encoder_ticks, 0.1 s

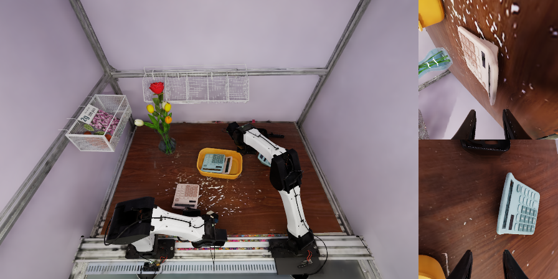R joints 26 131 116 -73 34 41, 445 -179 97, 27 -48 -84, -33 -86 39, 36. L joints -87 90 46 -71 -46 -14, 128 153 80, 69 34 -64, -70 6 -71, 34. Camera -121 55 886, 64 0 -77, -1 -100 0
2349,3542,3368,1219,2439,2518,36,1055,3077,2571,1236,1524,1890,34

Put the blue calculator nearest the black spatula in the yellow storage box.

2344,3549,3380,1202,2457,2533,36,1055,3077,2571,1236,1524,1890,34
